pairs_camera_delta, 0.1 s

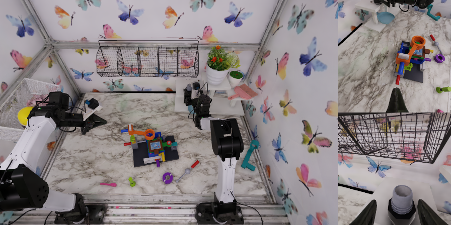R 120 -131 979, -28 -76 59, 96 -22 17, 59. L -295 44 752, 74 10 67, 43 70 -58, 0. Camera 881, 1 -63 -77

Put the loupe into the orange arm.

R: position x=+3 y=-4 z=+10 rotation rx=-1.6 ry=-0.4 rz=+0.9 grip=-1 | L: position x=+0 y=+0 z=+0
